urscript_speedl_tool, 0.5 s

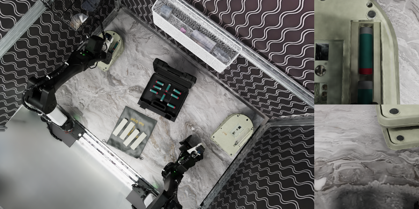R 217 1061 -82, 60 50 63, 67 10 -73, 93. L -270 1009 425, 26 85 47, 88 0 -48, 13. Camera 1096, 0 99 13, 100 0 0

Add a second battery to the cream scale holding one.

speedl(in_tool([0.000, 0.000, 0.000, 0.00, 0.00, 0.00]), a=5) # right
rq_move(0) # right
speedl(in_tool([0.007, -0.001, 0.004, 0.00, 0.01, 0.00]), a=5) # left
rq_move(183) # left
